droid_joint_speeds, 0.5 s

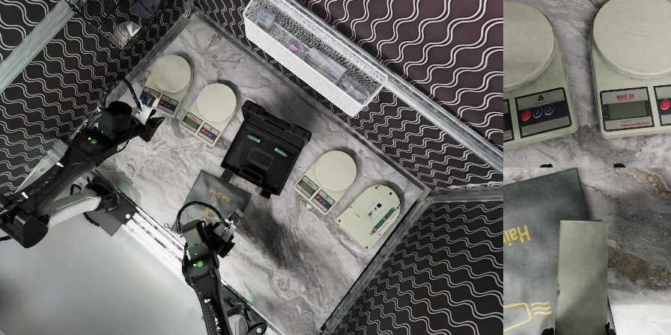R joints 61 82 53 -46 25 59, 199 -86 92, 48 2 -88, 0 -100 -2, 28. L joints 4 67 45 -23 3 3, 336 321 152, 70 1 -71, 1 -100 0, 35. Camera 309 -103 1096, 10 8 -99, 64 -77 0

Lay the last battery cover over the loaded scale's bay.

[-1.13, -0.09, -0.09, 0.37, -0.42, -1.08, 0.75, 0.00, 0.00, 0.00, 0.00, 0.00, 0.00, 0.62]
